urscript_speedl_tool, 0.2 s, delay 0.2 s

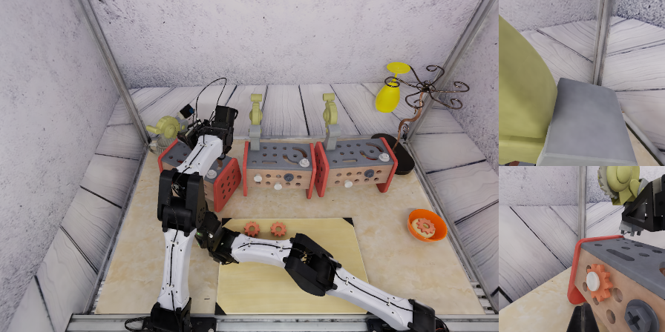R -235 708 490, -55 -10 83, 83 1 56, 0. L -242 636 696, -85 26 46, 47 -3 88, 34. Camera 848, -2 76 65, 100 2 0

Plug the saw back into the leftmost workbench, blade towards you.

speedl(in_tool([0.000, 0.000, 0.000, 0.00, 0.00, 0.00]), a=5) # right
rq_move(255) # right
speedl(in_tool([-0.002, -0.001, 0.002, 0.00, 0.00, 0.00]), a=5) # left
rq_move(255) # left
